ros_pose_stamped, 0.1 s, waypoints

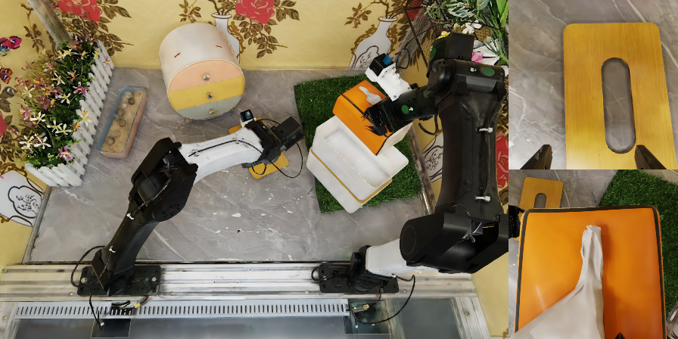R 322 -314 292, 43 27 -86, 55 -84 0, 78. L 364 -39 64, 52 16 -84, 37 -93 6, 64. Camera -103 -20 846, 46 -2 -89, -1 -100 2
right_pose: {position: {x: 0.3220, y: -0.3140, z: 0.2923}, orientation: {x: -0.925, y: -0.275, z: -0.252, w: 0.074}}
right_gripper: {position: 0.0778}
left_pose: {position: {x: 0.3635, y: -0.0388, z: 0.0645}, orientation: {x: -0.939, y: -0.189, z: -0.285, w: 0.028}}
left_gripper: {position: 0.0638}

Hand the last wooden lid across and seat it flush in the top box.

right_pose: {position: {x: 0.2989, y: -0.3040, z: 0.3017}, orientation: {x: -0.919, y: -0.281, z: -0.264, w: 0.086}}
right_gripper: {position: 0.0576}
left_pose: {position: {x: 0.3675, y: -0.0282, z: 0.0549}, orientation: {x: -0.935, y: -0.198, z: -0.287, w: 0.058}}
left_gripper: {position: 0.0639}
